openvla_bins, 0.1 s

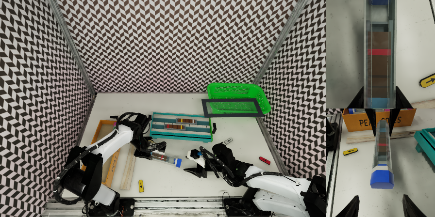R 116 262 782, -86 12 50, 25 -75 61, 56. L -59 231 821, 40 65 64, -25 75 -61, 37. Camera 883, 1 -63 -77

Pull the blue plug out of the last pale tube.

125 128 131 127 129 130 154 128 128 128 128 128 128 68
